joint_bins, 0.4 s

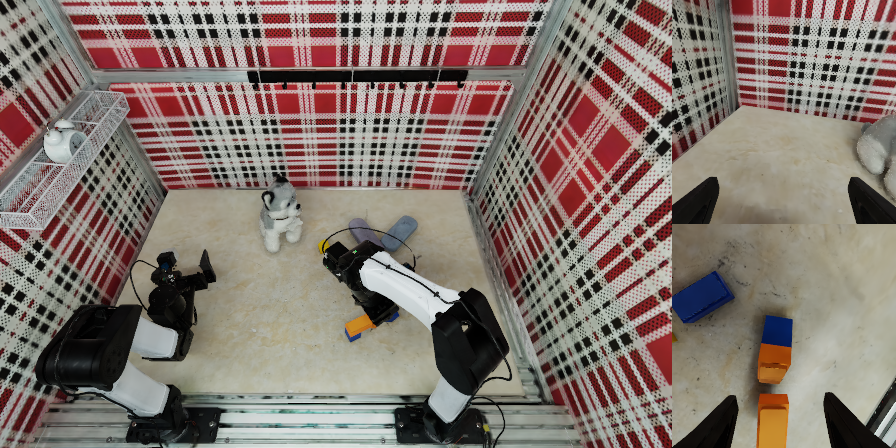R joints 40 96 74 -75 19 99, 243 -178 110, 11 -33 -94, -86 -51 8, 60. L joints 0 92 11 79 -11 -4, 370 333 141, 98 18 -3, 18 -98 6, 95. Camera -119 -73 887, 63 1 -78, 0 -100 -1

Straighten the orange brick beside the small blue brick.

127 130 120 138 128 136 162 128 128 128 128 128 128 255
